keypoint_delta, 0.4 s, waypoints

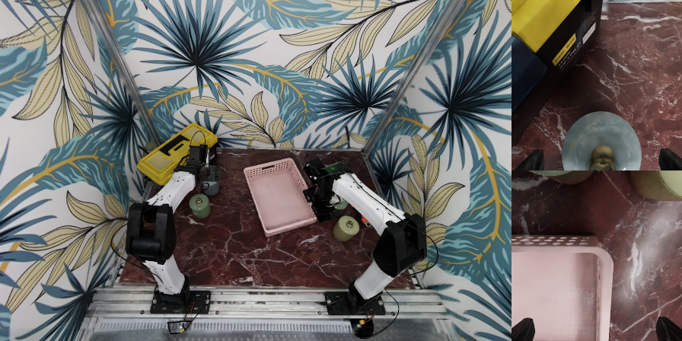R 245 747 387, 3 100 3, 31 1 -95, 89. L -201 749 572, 1 78 63, 100 1 -2, 89. Camera 880, 1 79 62, 100 -2 0

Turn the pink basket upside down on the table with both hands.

R496505495492502496492496486 L500500500504500500495500500
